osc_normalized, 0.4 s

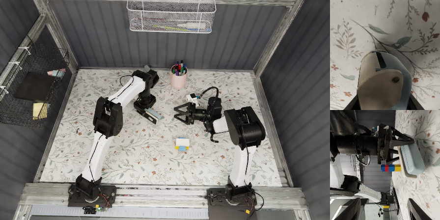R 358 -61 117, 11 99 -5, 3 -6 -100, 66. L 417 100 43, -5 3 -100, 81 -59 -6, 54. Camera -155 -9 940, 54 1 -84, 2 -100 1

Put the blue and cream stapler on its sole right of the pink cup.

[0.000, 0.000, 0.000, 0.000, 0.000, 0.000, -0.41, -0.096, -0.082, 0.077, -0.003, -0.001, -0.111, 0.05]
